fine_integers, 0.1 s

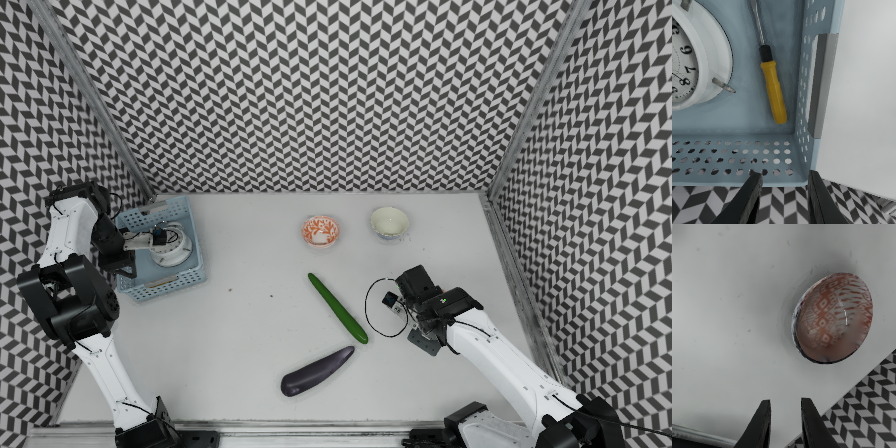R 215 -266 111, 29 -22 -93, 75 -56 36, 24. L 376 465 126, -3 -1 -100, -93 -37 3, 31. Camera -110 -52 895, 63 0 -78, -1 -100 -1
21467,-26571,11119,25047,12550,2376,2361,37556,46518,12598,25823,-17481,-307,3121

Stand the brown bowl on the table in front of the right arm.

19455,-26814,12667,24981,12456,2382,2362,37561,46511,12598,25810,-17496,-300,3216
